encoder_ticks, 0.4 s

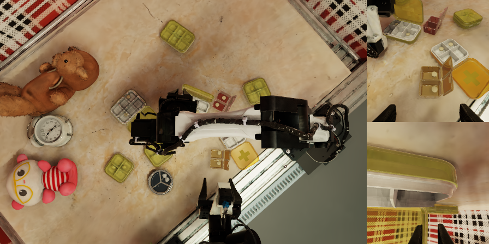R joints 50 127 95 -65 45 -82, 344 -77 51, 47 -52 -71, 72 69 -3, 18. L joints -98 72 24 2 -48 -36, 79 12 82, 64 -57 -51, -67 -74 -2, 64. Camera 218 17 862, 7 -5 -100, -65 -76 0
2613,3490,3125,1311,2555,1114,18,928,2870,2317,2065,1505,1635,64

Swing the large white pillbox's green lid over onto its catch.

2601,3417,3207,1190,2402,1061,9,928,2870,2317,2065,1505,1635,65
